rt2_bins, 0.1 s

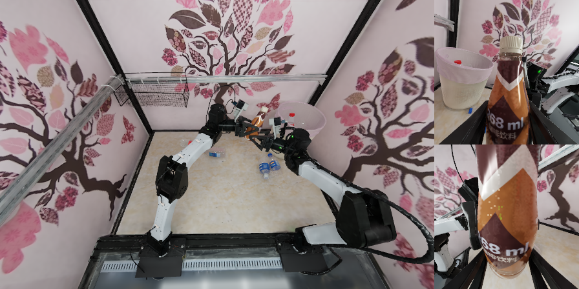R 394 -119 320, 50 87 0, 78 -45 -43, 58. L 414 -119 360, -11 -99 1, -92 10 38, 56. Camera -55 59 799, 64 -1 -77, -2 -100 0

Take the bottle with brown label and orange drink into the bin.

0 128 128 128 128 129 128 142 128 128 128 127 128 128 127
